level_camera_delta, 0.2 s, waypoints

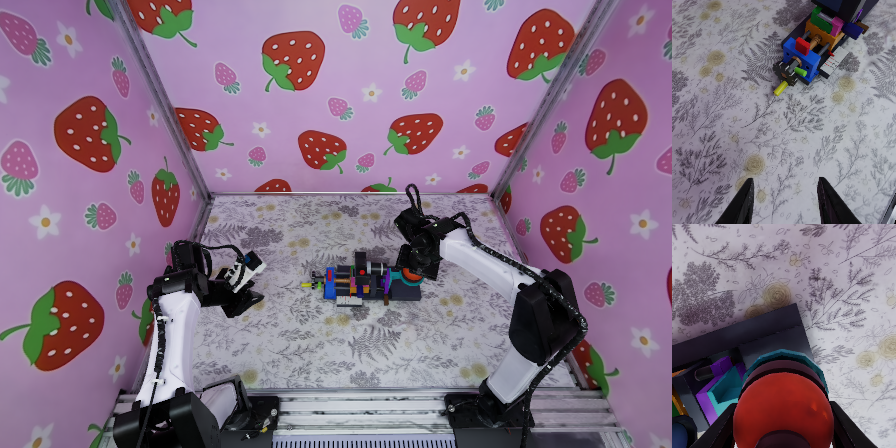R 222 759 460, 5 97 25, 94 4 -33, 62. L -205 700 361, 53 74 42, 62 0 -79, 44. Camera 883, 0 77 64, 100 0 0

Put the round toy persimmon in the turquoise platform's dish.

R500501500500500500459 L500500500500500500501
